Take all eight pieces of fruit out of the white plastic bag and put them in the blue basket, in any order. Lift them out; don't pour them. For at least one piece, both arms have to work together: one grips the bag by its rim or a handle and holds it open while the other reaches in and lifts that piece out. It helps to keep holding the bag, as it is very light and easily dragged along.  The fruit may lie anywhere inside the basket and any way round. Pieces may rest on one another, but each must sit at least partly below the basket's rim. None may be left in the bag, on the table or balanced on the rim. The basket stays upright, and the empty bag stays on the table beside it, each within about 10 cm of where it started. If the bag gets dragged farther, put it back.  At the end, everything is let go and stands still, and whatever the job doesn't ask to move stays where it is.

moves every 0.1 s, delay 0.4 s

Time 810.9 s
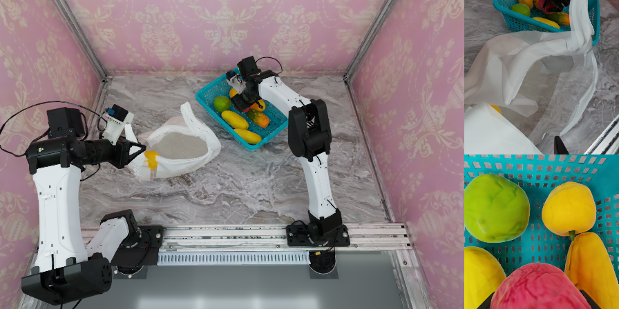C562 R513704417481589541576487564063 L438655339558564550578475442020

R487490517511498504500
R488489515510498503500
R488488512509498503514
R489487511509498503513
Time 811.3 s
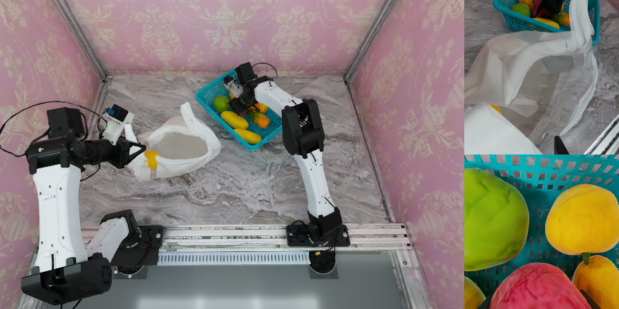C562 R511710420480588542575486565063 L438655339558564550578475442020

R489486511509498503509
R490487510508498502500
R490486509508498502500
R491485509508498502500
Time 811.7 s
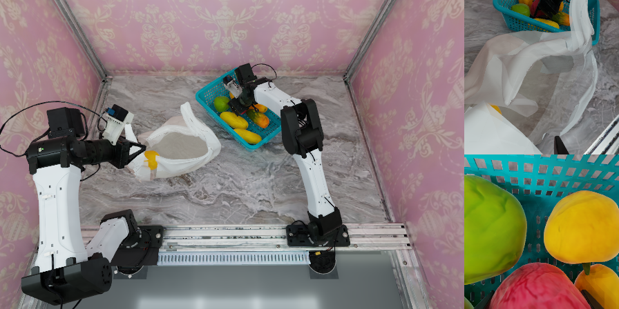C562 R511710421479587544575485565070 L438655339558564550578475442020

R493486509507499502500
R495487507506500502500
R496488506504500501500
R497490503503500501500
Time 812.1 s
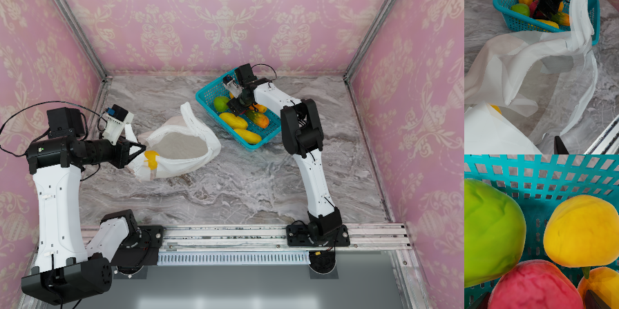C562 R510710422478586546574484565075 L438655339558564550578475442020

R498491501
R498491501
R498492500
R499493500
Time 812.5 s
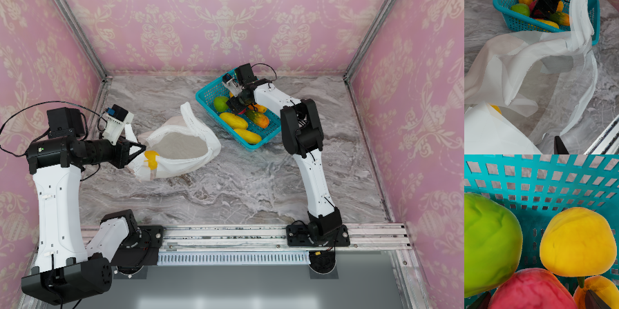C562 R509710424477584548574483565075 L438655339558564550578475442020

R499493500
R500493500
R500494500
R500496500
hold
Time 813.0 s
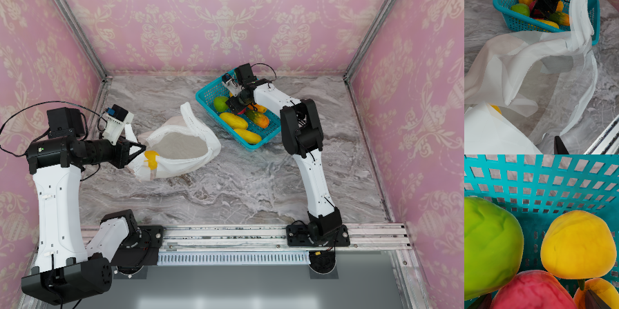C562 R509709424476584549574483565075 L438655339558564550578475442020

R501502499
R501502499
R501502499
R501502499
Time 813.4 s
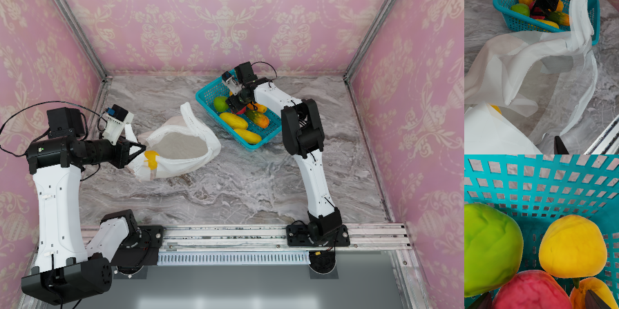C562 R509707424476583550574483565075 L438655339558564550578475442020

R501502499
R501502499
R501502499
R501502499
hold
R500481500502500501500
R500461501505500502500
R502441496505500503500
R504428492506501503500
R509424480504502504500
R514430468502503504500
R513444453499504505500
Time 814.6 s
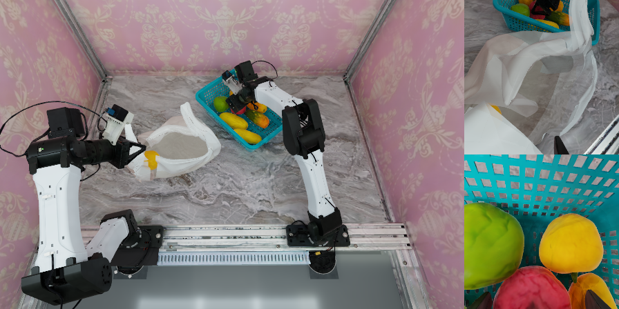C562 R509704423476583550574483565075 L438655339558564550578475442020

R510459443496504505500
R499476434495505505495
R490485430495506506495
R485491425495508506490
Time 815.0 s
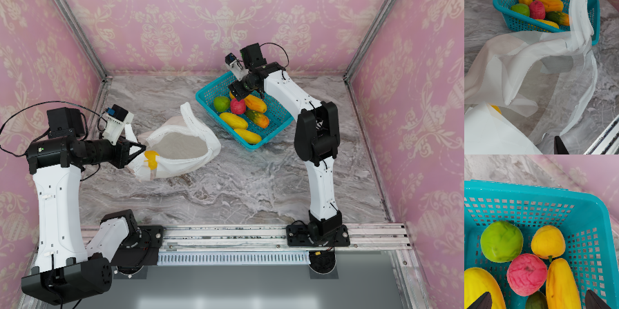C562 R513675416473578557576481562075 L438655339558564550578475442020

R483491425496509507490
R484489427497511507490
R486489428497512507490
R485494430497513505490
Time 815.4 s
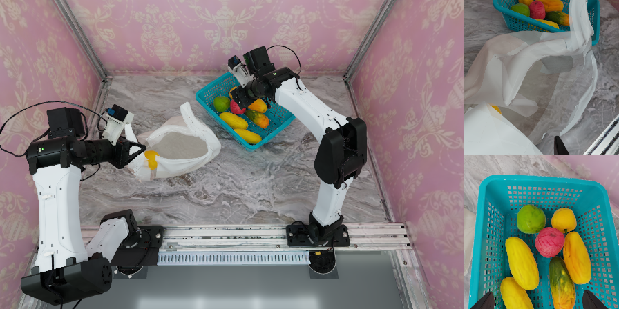C562 R511667395470578555578486561069 L438655339558564550578475442020

R485501432496514504490
R480504442496514503490
R477504452496515503490
R466505471498514501490
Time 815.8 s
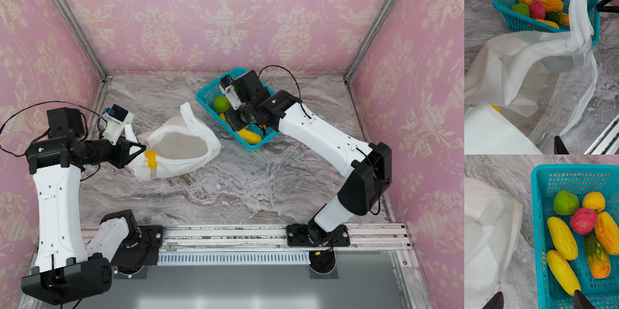C562 R502660365466576555581493559052 L438655339558564550578475442020

R455504485499512501490
R443511501500511500490
R439518508500509499490
R446528511500507498492
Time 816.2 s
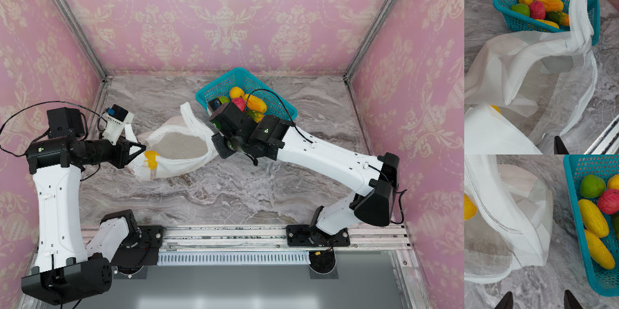C562 R493659344466577554583498555037 L438655339558564550578475442020

R454535510501506499500
R470542503502504500500
R476543498503502502500
R485546489505500504500
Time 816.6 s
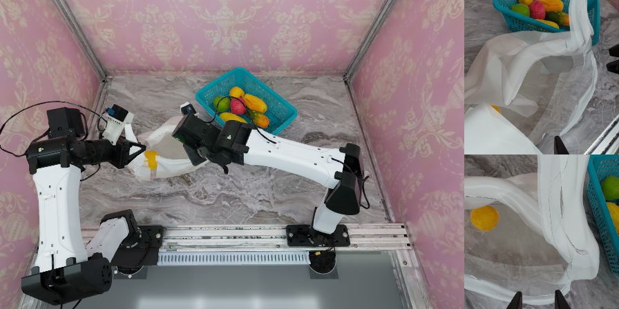C562 R475661343468577555586499551025 L438655339558564550578475442020

R491550483506498504500
R493552487506499505540
R491543495505501508540
R481534509502499509540
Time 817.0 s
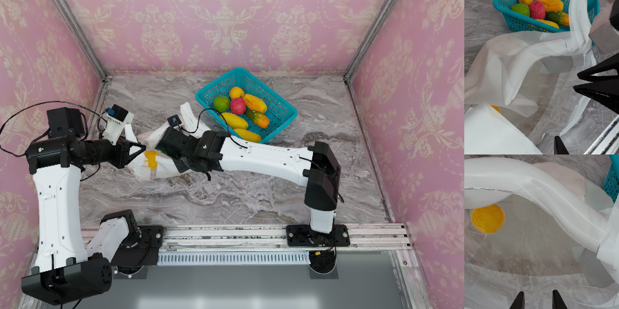C562 R467675342470578555586497551022 L438655339558564550578475442020

R474536516499496508522
R462538523493486504513
R457543526488477499500
R451534527487472498500
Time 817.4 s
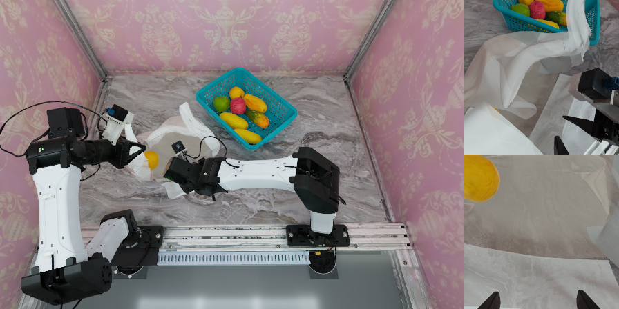C562 R468693336469578555584495554070 L438655339558564550578475442020

R446521524488468501500
R448513517489466503500
R454513514490466503500
R463514508491469503500
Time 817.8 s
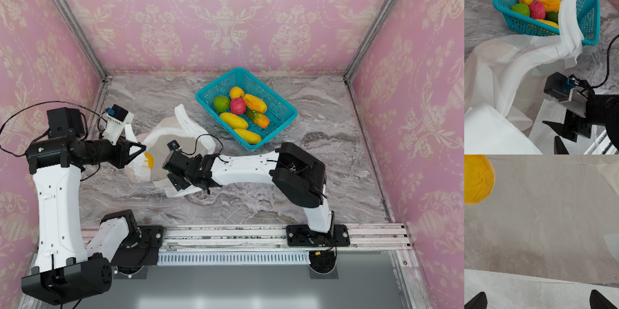C562 R458703345462582543576501565083 L438655339558564550578475442020

R470514505493472503500
R481515500494479502500
R487516499495484502500
R493517497495490500500
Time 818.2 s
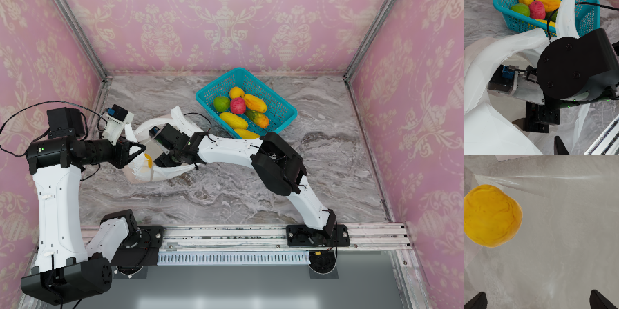C562 R444701353448581527558510581083 L438655340558564550578475442020

R496518497496493499500
R498518498497496499500
R499518500497497498500
R499518501497498498500
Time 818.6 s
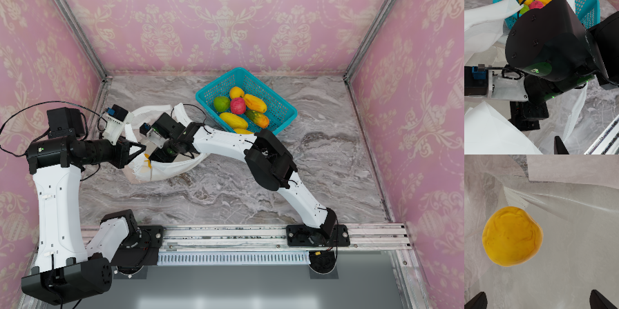C562 R437700354440579513540515590083 L438655340558564550578475442020

R499517501497498498500
R500516501
R501510501
R499502501
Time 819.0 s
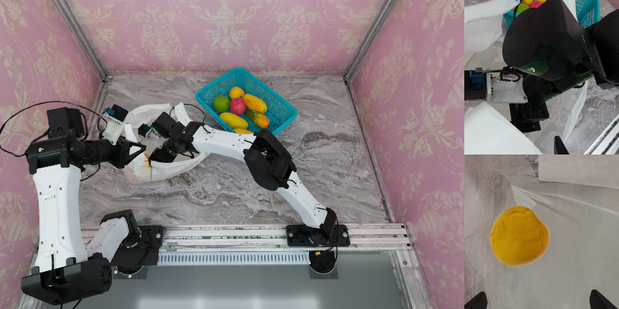C562 R437700354440579511537516591083 L438655340558564550578475442020

R498497501
R498496501
hold
hold
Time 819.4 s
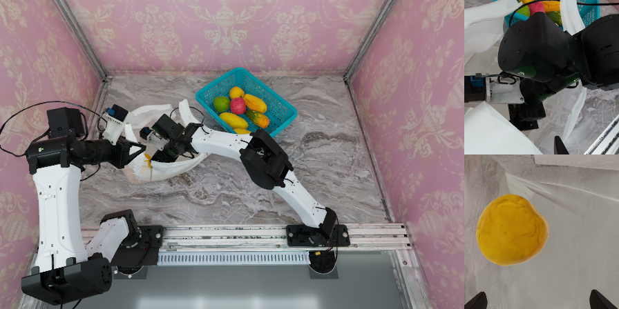C562 R437705354441581508537518591083 L438655340558564550578475442020

hold
R497500499500501501500
R493500498499501502500
R485500495497501504500
